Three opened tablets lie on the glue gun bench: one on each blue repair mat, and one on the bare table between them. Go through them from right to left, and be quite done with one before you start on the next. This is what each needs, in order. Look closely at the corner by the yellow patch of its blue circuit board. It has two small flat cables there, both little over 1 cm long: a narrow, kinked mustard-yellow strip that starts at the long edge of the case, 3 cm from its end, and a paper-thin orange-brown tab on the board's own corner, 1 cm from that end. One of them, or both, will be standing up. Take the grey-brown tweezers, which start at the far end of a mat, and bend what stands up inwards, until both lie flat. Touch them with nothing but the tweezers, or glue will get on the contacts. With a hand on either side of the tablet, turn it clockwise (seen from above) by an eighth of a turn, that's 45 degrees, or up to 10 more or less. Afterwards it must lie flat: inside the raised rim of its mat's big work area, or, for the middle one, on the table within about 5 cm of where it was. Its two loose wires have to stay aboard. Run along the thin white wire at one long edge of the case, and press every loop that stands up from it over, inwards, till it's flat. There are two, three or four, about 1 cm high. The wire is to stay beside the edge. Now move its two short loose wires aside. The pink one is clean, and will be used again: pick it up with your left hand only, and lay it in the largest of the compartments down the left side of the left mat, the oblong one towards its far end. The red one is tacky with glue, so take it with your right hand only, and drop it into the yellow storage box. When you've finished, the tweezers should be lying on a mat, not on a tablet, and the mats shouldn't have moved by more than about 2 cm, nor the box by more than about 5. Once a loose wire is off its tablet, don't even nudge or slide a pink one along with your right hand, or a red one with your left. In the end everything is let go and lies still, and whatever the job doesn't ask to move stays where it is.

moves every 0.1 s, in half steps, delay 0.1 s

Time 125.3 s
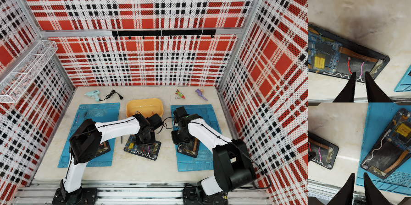C549 R529699350487599511598511518019 L486710351505600504600495509020

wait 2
L500502496499500502500
L502504492
L506506487498500503500
L509508482
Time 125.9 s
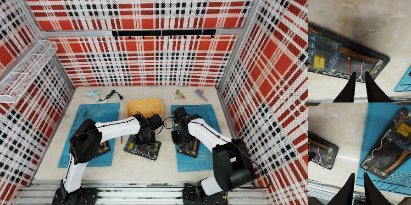C549 R529700350487599510598511518019 L487710350504600503600496509020

L507506485
L502504492
hold
hold
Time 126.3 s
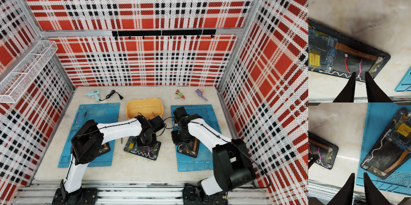C549 R529700350487599510598511518019 L488711348503600503600496508020

L497508501499498502500
L497512501498498503500
L497520501497498505500
L499524502496500507500
L499524502496500507500
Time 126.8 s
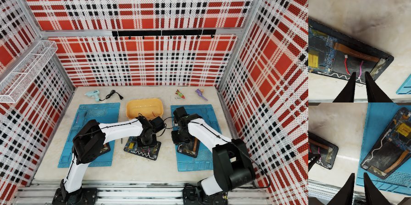C549 R529700350487599510598511518019 L488713348502600501600498509020

L499524502497500505500
L497520501497500505500
L499518502
L499514502
